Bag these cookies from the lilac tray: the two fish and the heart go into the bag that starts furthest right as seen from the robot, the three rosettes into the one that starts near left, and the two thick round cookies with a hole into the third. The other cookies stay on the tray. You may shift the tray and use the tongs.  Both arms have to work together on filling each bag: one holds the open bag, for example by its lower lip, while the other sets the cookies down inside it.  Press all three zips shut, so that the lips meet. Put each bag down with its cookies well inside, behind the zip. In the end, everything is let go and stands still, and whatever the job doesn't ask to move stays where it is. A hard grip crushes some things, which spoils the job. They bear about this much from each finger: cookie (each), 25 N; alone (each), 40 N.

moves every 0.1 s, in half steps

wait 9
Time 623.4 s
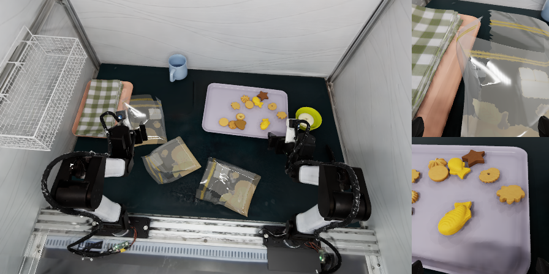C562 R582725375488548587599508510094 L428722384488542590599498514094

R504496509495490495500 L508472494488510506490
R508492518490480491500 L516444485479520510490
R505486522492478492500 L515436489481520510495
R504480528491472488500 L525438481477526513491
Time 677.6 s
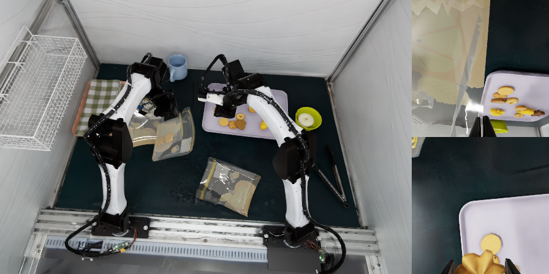C562 R514700385461590520517485597040 L478707382544589493506505600002

R450426423513466497500
R456426424515468497500
R461438419513470499500
R464452414513474499500
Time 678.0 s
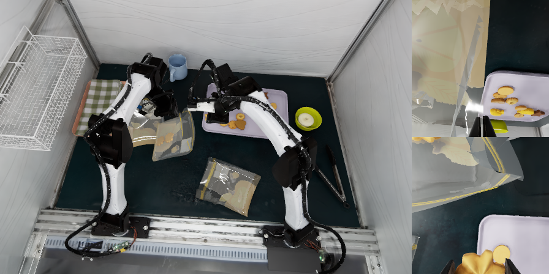C562 R506693374460590518501481598040 L478707382544589493506505600002

R470470413509476498500
R458494433509482498500
R444510457510488500500
R446516475510494502500
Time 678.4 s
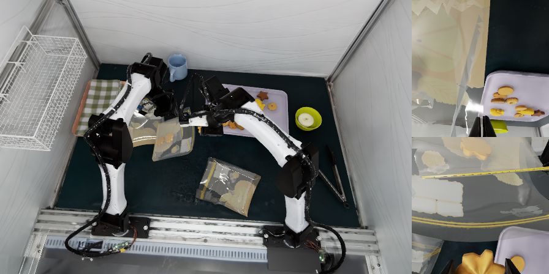C562 R500695362462591514490481598040 L478707382544589493506505600002

R447520488508496510500
R451520501507500516500
R454520506504500519500
R454510506504500519500
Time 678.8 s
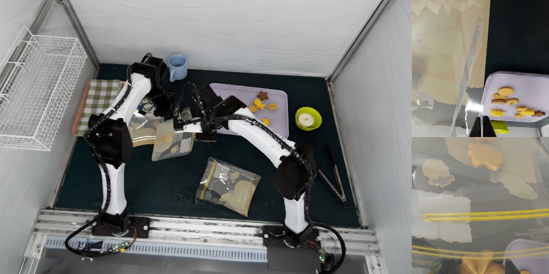C562 R496701361461591515490479597040 L478707382544590493506505600002

R448502503504496526500
R447502498502494529500
R446504492499490531500 L506500499
R447492490501490533500 L508498500
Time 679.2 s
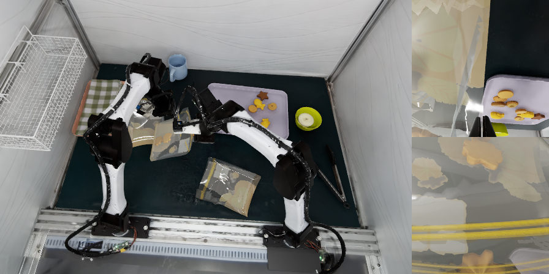C562 R494706362456589516492479597040 L476708382542590493506505600002

R445484492501488533500 L510498502
R449480490501490531500 L514494501499498494499
R449480490502490527500 L516494502499498494499
R447482488503490523500 L515494499499498494499
